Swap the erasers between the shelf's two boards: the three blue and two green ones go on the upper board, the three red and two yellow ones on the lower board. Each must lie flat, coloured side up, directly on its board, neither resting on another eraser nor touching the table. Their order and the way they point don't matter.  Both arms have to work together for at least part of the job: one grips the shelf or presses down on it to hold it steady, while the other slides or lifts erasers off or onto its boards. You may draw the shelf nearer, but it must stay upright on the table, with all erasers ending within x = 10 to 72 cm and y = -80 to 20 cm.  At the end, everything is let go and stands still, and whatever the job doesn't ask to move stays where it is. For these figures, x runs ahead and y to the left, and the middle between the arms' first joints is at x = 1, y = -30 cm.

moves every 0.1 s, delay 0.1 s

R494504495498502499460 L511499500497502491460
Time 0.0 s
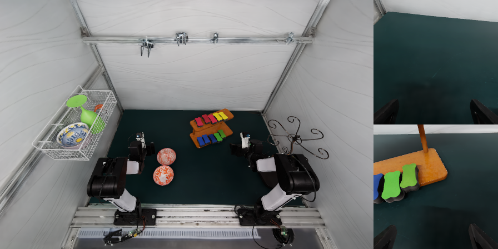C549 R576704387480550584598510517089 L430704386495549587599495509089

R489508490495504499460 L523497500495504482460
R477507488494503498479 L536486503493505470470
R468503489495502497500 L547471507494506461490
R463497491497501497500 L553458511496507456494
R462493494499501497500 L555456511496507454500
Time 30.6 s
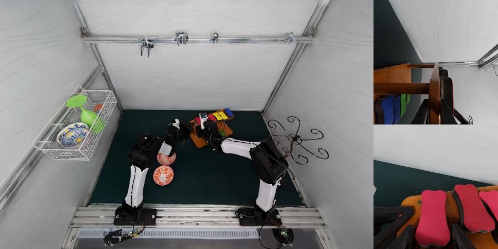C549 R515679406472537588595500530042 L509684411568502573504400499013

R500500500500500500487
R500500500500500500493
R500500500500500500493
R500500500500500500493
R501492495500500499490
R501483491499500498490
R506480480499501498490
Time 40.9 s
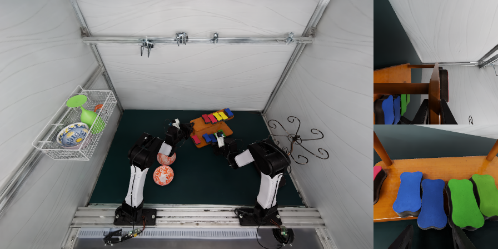C549 R542712395467548581593500538047 L508684411568502573504400499013

R495499507
R497499503
hold
hold
hold
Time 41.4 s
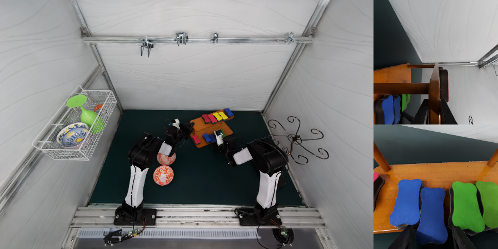C549 R541712397466547581592500538047 L508684411568502573504400499013

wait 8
R500501500500500500476
R500500500500500500476
R500501499500500500487
hold
hold
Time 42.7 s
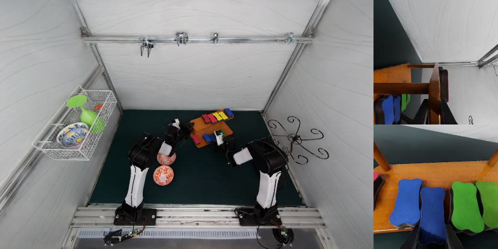C549 R541712397467548581592500538028 L508684411568502573504400499013

hold
R504498494498501500506
R508495488496501499500
R507486479495501499500
R505475471494500499500
R503464462494500499500
R502456456493500498500
R492442461495498499500
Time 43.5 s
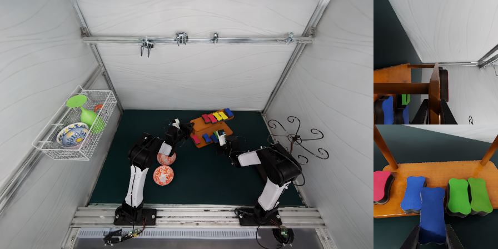C549 R543703390467551579592500539028 L508684411568502573504400499013

R486433470496497499500
R482435482497498499500
R481436490498498500500
R477456505498499500500
R473471519498500500500
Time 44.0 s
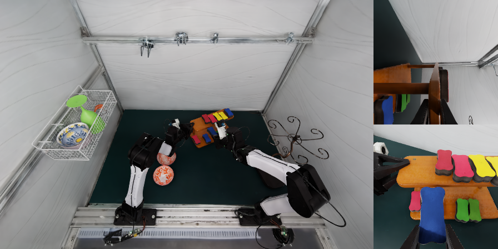C549 R535674383461548579590500544028 L508684411568502573504400499013

R467485533
R463493540499501500500
R467493539502501502500
R471488536506501504500
R483492525505501503500
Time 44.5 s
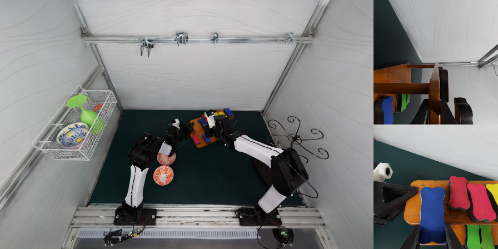C549 R522672398460550577589500546028 L508684411568502573504400499013

R491496518503500501500
R496494509
R497490506503500501500
R498487504503500502500
R498487504503500502500
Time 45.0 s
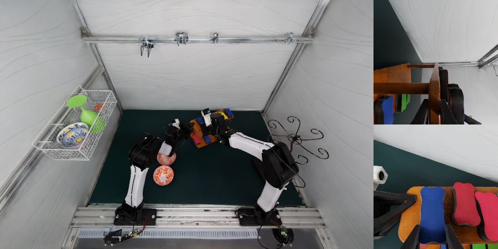C549 R519675402461550577589500546028 L508684411568502573504400499013

R498487504503500502500
R497487504503500502500
R498488503503500502500
R499492502
R500496501
R500497500
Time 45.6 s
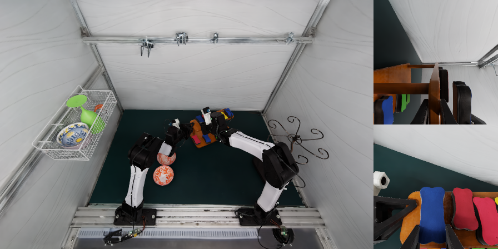C549 R518672403460548578589500546028 L508684411568502573504400499013

R500497500
R499497500
R500498500
hold
R503504502501503501500
R506509505502506502500
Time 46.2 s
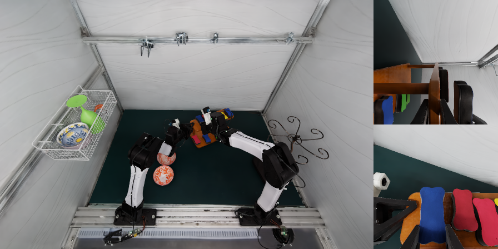C549 R518672403460547578589500546028 L508684411568502573504400499013

R506517505501505502500
R506528502499504500500
R505534500497502499500
R505534500496502498500
R505528499496502498500
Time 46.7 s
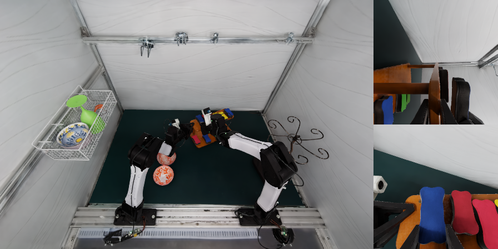C549 R518674405460544581590500544028 L508684411568502573504400499013

R505522499496502498500
R505519498496502498520 L500502500500500500527
R505519498496502498520 L500502500500500500527
R505519498496502498512 L500498500499500497517
R505519498496502498500 L501490500500501493500
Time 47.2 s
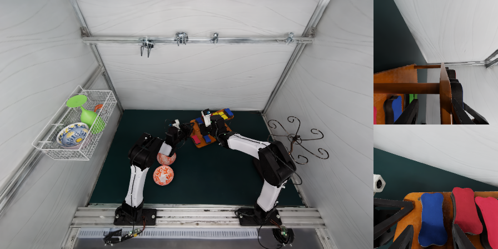C549 R518675405460544581590500544047 L508688411567506574510400499039

R505519498496502498500 L501490500500501493500
R505518498496502498500 L501491500500501493500
R506506490498501499500 L495485493502502493500
R508493483500501500500 L489480486505503494500
R512487475502500501500 L481479476506503495500
